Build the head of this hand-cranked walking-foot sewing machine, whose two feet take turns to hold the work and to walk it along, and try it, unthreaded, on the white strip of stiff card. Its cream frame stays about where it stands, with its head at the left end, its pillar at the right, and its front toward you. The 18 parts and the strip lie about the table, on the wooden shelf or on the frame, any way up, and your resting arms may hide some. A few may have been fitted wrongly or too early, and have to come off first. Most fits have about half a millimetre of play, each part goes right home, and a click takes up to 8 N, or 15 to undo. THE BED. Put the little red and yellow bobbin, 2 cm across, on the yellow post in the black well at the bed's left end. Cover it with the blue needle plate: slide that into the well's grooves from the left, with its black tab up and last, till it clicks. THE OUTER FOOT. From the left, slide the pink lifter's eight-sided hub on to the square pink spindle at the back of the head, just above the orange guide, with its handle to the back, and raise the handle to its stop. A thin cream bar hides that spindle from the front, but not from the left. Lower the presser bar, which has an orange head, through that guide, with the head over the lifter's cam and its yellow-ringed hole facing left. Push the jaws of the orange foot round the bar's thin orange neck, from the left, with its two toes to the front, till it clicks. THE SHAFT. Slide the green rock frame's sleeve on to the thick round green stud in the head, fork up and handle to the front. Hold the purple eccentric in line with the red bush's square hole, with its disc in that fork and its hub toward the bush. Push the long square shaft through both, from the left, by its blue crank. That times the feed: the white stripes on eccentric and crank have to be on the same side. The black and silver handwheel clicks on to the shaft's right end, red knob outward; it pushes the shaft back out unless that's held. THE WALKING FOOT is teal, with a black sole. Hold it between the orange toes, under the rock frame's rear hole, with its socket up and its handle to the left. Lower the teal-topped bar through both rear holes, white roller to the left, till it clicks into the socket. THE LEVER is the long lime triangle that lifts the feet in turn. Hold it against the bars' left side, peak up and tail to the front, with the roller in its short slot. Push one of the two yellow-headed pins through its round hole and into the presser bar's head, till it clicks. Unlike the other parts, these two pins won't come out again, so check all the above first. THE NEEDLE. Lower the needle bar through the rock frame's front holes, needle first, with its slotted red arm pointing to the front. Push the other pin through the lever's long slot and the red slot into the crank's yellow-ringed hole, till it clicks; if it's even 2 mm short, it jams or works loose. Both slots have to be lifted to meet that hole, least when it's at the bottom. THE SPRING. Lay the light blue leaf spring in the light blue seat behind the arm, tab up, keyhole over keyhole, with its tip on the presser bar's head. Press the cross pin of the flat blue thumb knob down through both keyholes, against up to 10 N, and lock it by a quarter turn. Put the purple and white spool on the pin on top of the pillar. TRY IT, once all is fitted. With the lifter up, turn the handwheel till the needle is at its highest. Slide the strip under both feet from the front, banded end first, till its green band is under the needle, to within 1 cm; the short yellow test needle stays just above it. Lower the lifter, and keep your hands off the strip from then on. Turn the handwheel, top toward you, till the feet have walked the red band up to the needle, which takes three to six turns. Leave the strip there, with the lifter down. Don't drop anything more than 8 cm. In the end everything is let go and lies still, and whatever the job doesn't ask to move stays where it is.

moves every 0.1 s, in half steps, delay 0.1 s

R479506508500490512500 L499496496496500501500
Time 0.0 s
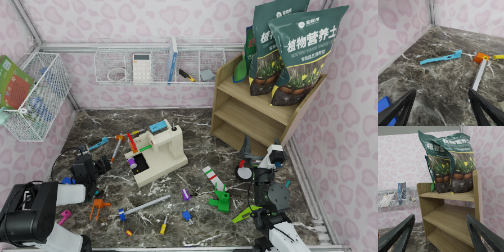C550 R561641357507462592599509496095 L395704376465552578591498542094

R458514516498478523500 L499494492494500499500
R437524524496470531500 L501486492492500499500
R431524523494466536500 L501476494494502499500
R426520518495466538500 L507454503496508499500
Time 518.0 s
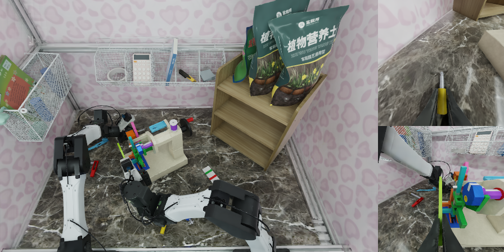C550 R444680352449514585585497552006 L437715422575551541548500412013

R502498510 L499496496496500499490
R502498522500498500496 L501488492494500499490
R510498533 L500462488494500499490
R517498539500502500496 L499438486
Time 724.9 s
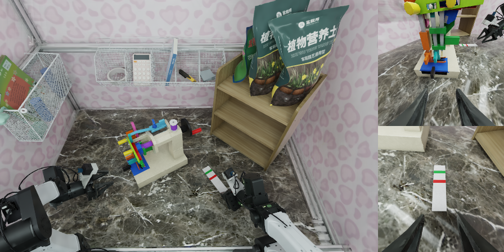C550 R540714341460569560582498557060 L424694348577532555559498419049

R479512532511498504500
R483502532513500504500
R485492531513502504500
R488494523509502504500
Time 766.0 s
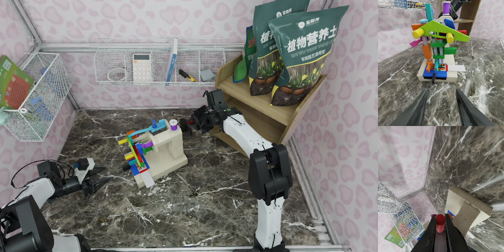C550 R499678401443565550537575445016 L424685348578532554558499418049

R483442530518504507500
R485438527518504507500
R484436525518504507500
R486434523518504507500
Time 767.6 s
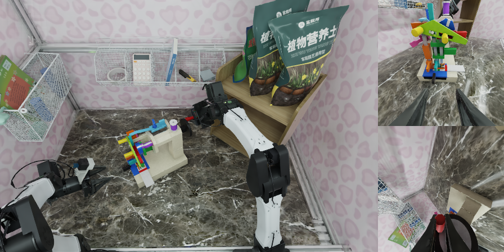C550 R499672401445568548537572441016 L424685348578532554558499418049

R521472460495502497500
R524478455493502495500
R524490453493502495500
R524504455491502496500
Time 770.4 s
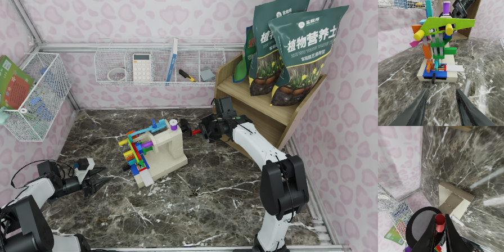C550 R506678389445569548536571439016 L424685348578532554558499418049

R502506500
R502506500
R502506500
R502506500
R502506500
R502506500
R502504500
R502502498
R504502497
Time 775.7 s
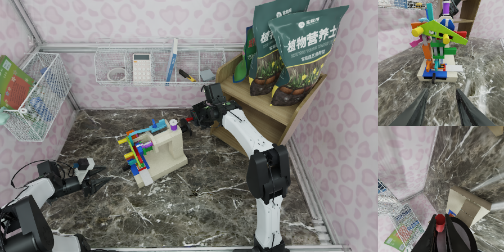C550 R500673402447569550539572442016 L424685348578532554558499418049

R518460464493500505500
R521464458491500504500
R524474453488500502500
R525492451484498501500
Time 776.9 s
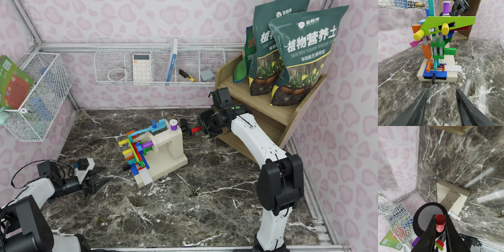C550 R507674388451576542541563434016 L424685348578532554558499418050

R501490494503500508500
R502492491503500508500
R506502489
R508508488
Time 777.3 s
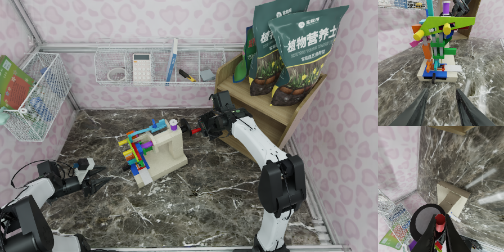C550 R507675388450574545540566436016 L424685348578532554558499418050

R510514486
R510518486494500503500
R512522486492500501500
R512524486492502501500
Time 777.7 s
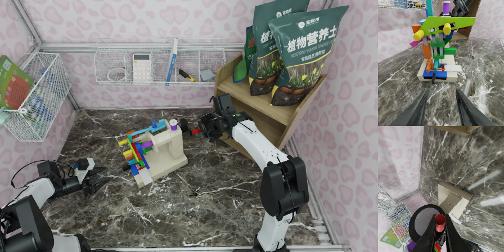C550 R507676388449571548539569439016 L424685348578532554558499418050

R512526488492502501500
R510528490492502501500
R509528492492500501500
R508524497494500503500
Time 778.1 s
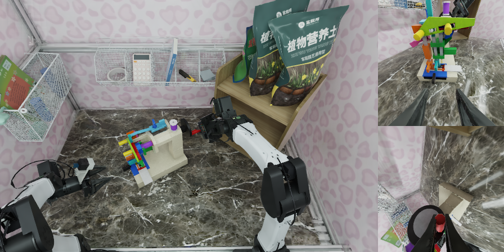C550 R507677389448569550538571441016 L424685348578532554558499418050

R504520499496500503500
R502518502497500505500
R500514502497498505500
R498510502
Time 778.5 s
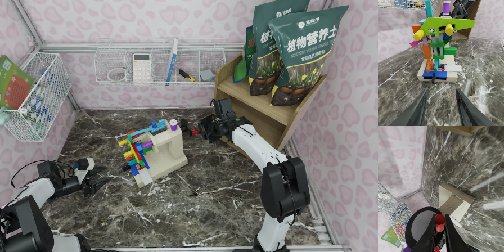C550 R507678389447568551538573442016 L424685348578532554558499418050

R497508505
R497508505
R497508505497498505500
R497508505
R497508505
R497508505497498505500
R497508505497498505500
R497508505
R496508503
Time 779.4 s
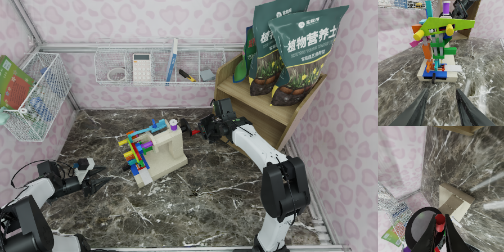C550 R507678389447568551537573443016 L424685348578532554558499418050

R498508502
R498506502
hold
hold
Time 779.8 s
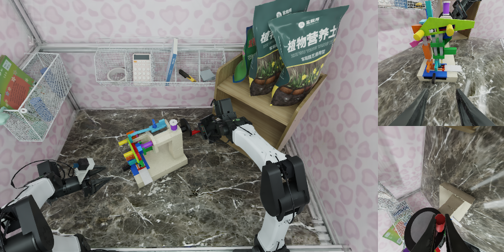C550 R506679390445567550537573442016 L424685348578532554558499418050

hold
hold
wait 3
R499510506502502498500
R498518513
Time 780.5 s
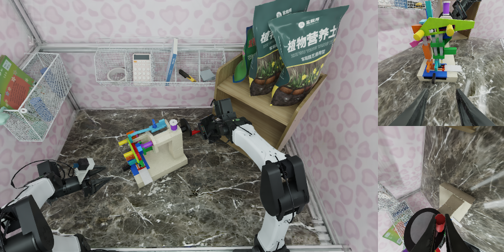C550 R506679390445567550537573442016 L424685348578532554558499418050

R495516519504502499500
R492510522506502499500
R492504524508502501500
R491498526508502501500
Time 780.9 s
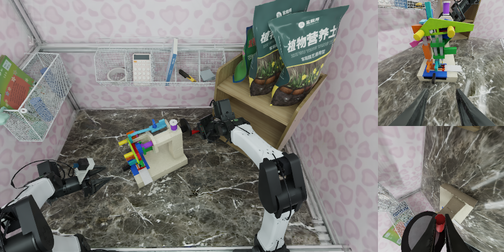C550 R505681392444566550536574443016 L424685348578532554558499418050

R487494529510502500500
R485492531510504500500
R486486535512504500500
R485482537513504502500
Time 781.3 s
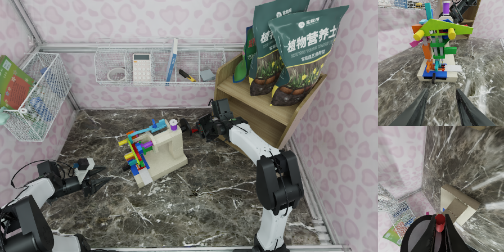C550 R504682394443565550536574444016 L424685348578532554558499418050

R483478540514504501500
R483474542514504501500
R483470542514504501500
R483466542514504501500
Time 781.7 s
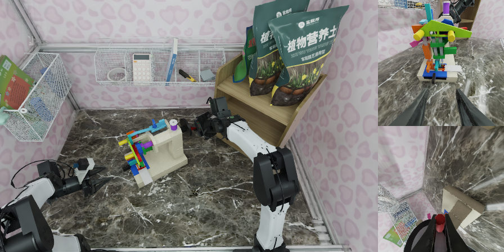C550 R502681397443565551536575445016 L424685348578532554558499418050

R485464539514506501500
R485462539515506503500
R485460539515506503500
R485456539517506503500
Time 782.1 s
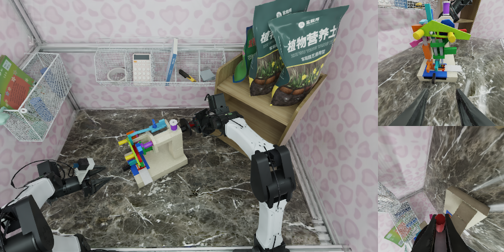C550 R500680400442564550536575445016 L424685348578532554558499418050

R483452538517506503500
R483448538517506505500
R481442538519504505500
R481438538519504505500
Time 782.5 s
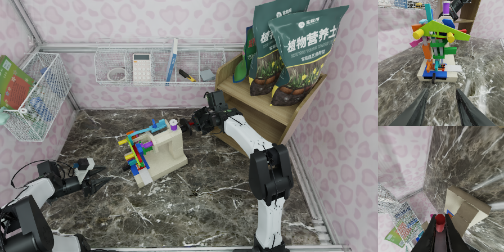C550 R500679401443566549537574443016 L424685348578532554558499418050

R480434536520504507500
R482430534521504506500
R481428530521504506500
R483424530521504506500
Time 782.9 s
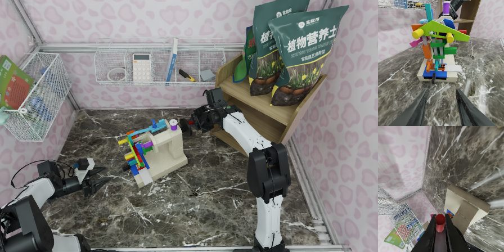C550 R499678401444568547538572441016 L424685348578532554558499418050

R482420526522504508500
R484420521520502509500
R487420517520502509500
R488422512518502507500
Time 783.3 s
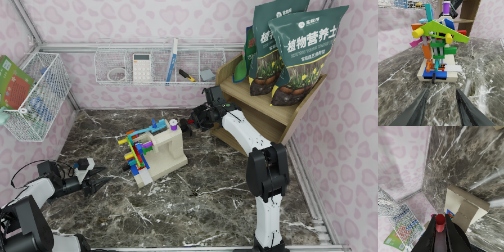C550 R499677401445569546538570440016 L424685348578532554558499418050

R491424506516502507500
R494424501514502508500
R497426494512500508500
R500426490510500508500
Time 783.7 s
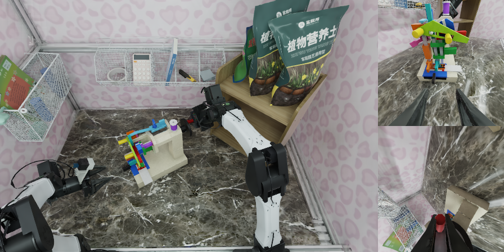C550 R500676401447571547539569439016 L424685348578532554558499418050

R501426486510500508500
R505424483509498506500
R510428476507500507500
R515430469505500505500
R517432462503500504500
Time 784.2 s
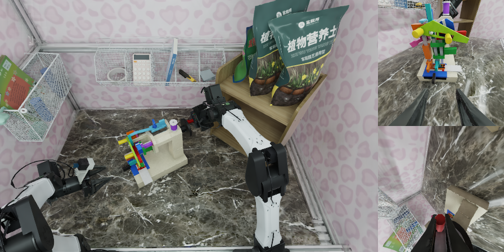C550 R500676401447571547538569438016 L424685348578532554558499418050

R522434455
R524436451501500504500
R524436445500498502500
R522428445501498506500
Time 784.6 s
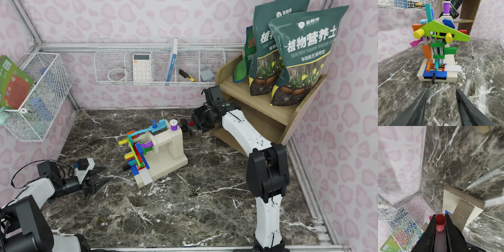C550 R502680398450575543540564435016 L424685348578532554558499418050

R516414456510498508500
R508410476521498512500
R502418487523498514500
R499430492523498514500
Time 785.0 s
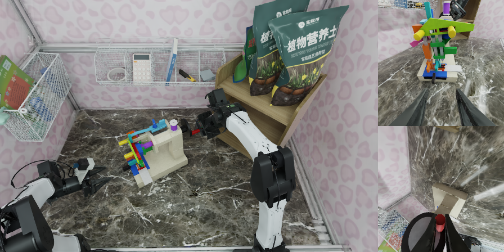C550 R506680390453580536542557429016 L424685348578532554558499418050

R499442494521498512500
R499454494518498511500
R501462492516498509500
R504468489514500508500
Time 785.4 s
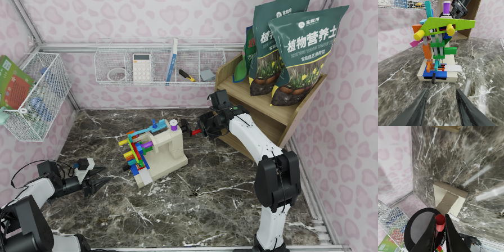C550 R507678388451578539541560431016 L424685348578532554558499418050

R506474487511500506500
R508480486509500504500
R509486484507500505500
R511492484507500503500
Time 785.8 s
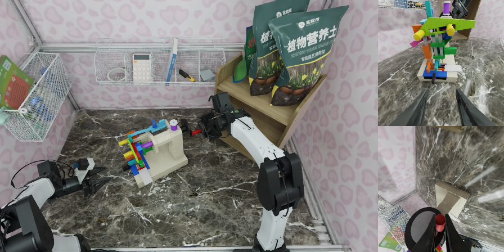C550 R507678388449575542539564434016 L424685348578532554558499418050

R513498483
R513502483504500499500
R514506485504502499500
R514508487
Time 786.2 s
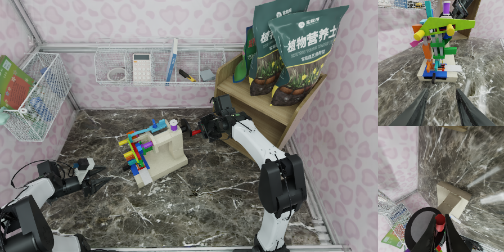C550 R507678388447572545538568437016 L424685348578532554558499418050

R512510488504502497500
R511506492504500497500
R507502495506500499500
R508500497506500499500
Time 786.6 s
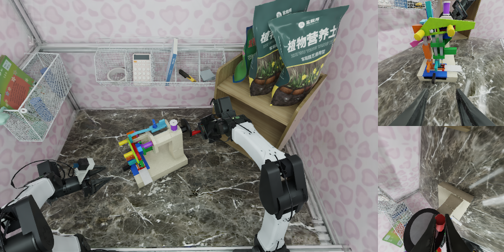C550 R506679389446570547537570439016 L424685348578532554558499418050

R506500497508500501500
R504496497506500499500
R502492500
R504492497
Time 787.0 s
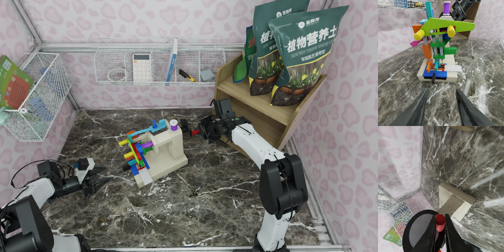C550 R506680390445568549536572440016 L424685348578532554558499418050

R504492497
R504492497
R504492497
R504492497
R504492497
R504492497
R504492497
R499498504506500499500
R496504511508500499500
R494510521510500500500
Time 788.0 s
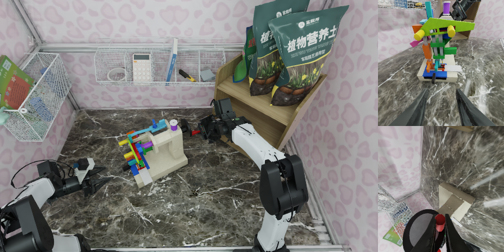C550 R506680390445568549536572440016 L424685348578532554558499418050

R493516528510502500500
R488512533511502502500
R483508538513500504500
R479504542513500504500
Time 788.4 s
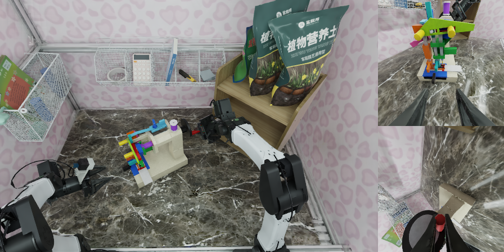C550 R506680391446568550537573442016 L424685348578532554558499418050

R478498547515500505500
R476490549515500505500
R475484549516500507500
R473480552516500507500
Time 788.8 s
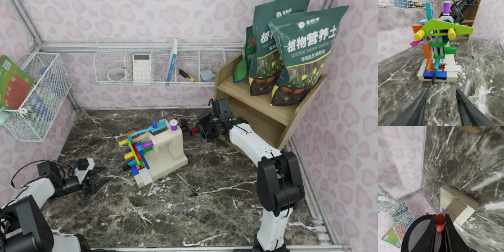C550 R505681393445567551537573443016 L424685348578532554558499418050

R473478550518500507500
R476478545516500507500
R477478541516500507500
R477478543513500506500
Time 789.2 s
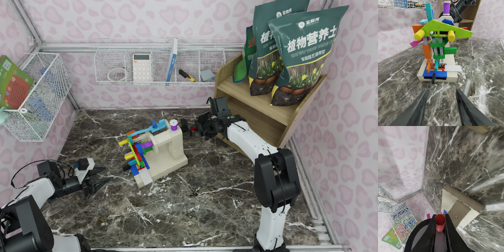C550 R503681396445566551537574444016 L424685348578532554558499418050

R477478541511500506500
R477478541511502504500
R478482537509502504500
R480482534509502504500
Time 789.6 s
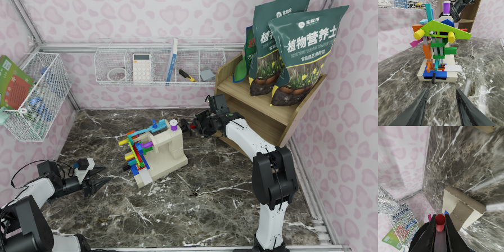C550 R502680398445567551537574443016 L424685348578532554558499418050

R481482532509502504500
R483482528509500504500
R483482528509500506500
R483482528511500506500
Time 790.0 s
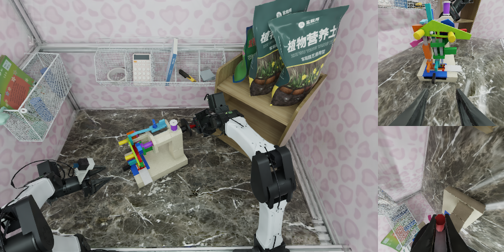C550 R502680398446568549538572442016 L424685348578532554558499418050

R483480530512500508500
R481480530514500508500
R481480530514500508500
R483482528512500508500
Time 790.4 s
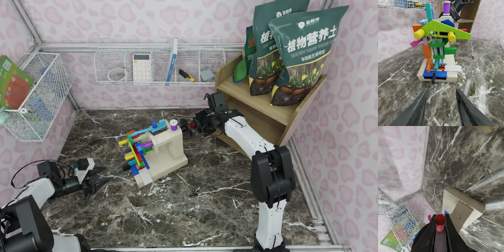C550 R502680398446568549538572442016 L424685348578532554558499418050

R484484525512502508500
R488486521509502506500
R491492518509502504500
R491492516507502505500
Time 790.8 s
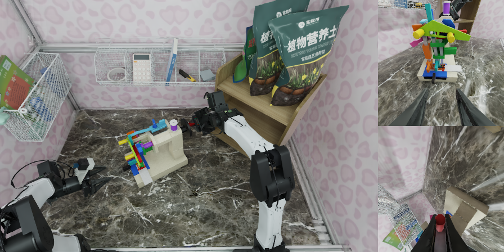C550 R501679400445566550537574443016 L424685348578532554558499418050

R492494514507502503500
R492494514507502503500
R494494513507502503500
R488484523507502505500
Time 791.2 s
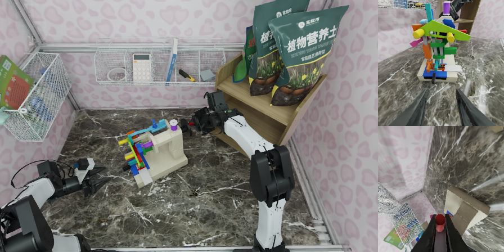C550 R500679400444566551537574444016 L424685348578532554558499418050

R483472530509502504500
R477444539518502509500
R475424543525500512500
R478428537522500510500
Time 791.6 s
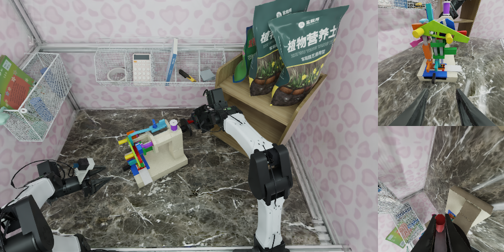C550 R499677401444566550537574444016 L424685348578532554558499418050

R479428532522502510500
R481432528520502511500
R482430526520502511500
R484428521518502511500
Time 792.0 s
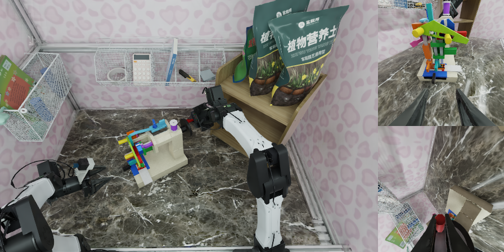C550 R499675402444567549538573443016 L424685348578532554558499418050

R485428517516502511500
R488430512514502510500
R489430508514500510500
R492434503512500510500
